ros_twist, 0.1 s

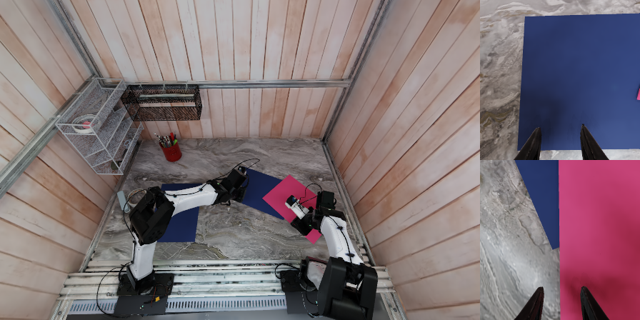R 213 -294 52, 36 32 -87, 66 -75 0, 40. L 367 -50 56, 54 -26 -80, -44 -90 0, 40. Camera -135 -60 890, 64 0 -77, -2 -100 -1

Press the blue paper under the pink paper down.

right_twist: {linear: {x: -0.015, y: 0.000, z: -0.048}, angular: {x: 0.00, y: 0.00, z: 0.00}}
right_gripper: {position: 0.040}
left_twist: {linear: {x: -0.001, y: 0.008, z: -0.064}, angular: {x: 0.03, y: 0.02, z: 0.00}}
left_gripper: {position: 0.040}
